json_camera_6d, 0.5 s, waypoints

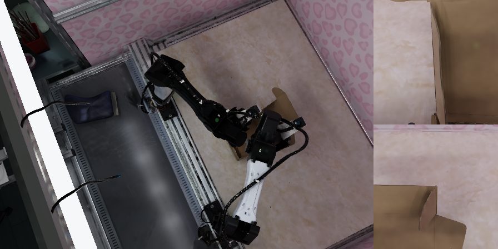R 362 26 1142, 71 -15 69, 40 89 -22, 24. L 256 -40 1271, 75 -34 56, 48 87 -13, 24. Camera 1386, 0 -22 -98
{"right": {"position": [0.362, 0.026, 1.142], "rotation": [0.579, -0.434, -0.690, 0.403, 0.888, -0.221], "gripper": 0.024}, "left": {"position": [0.256, -0.040, 1.271], "rotation": [0.445, -0.368, -0.817, 0.483, 0.866, -0.128], "gripper": 0.024}}

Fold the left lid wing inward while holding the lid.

{"right": {"position": [0.373, 0.028, 1.175], "rotation": [0.580, -0.429, -0.693, 0.395, 0.892, -0.221], "gripper": 0.043}, "left": {"position": [0.256, -0.040, 1.271], "rotation": [0.445, -0.368, -0.817, 0.483, 0.866, -0.128], "gripper": 0.025}}
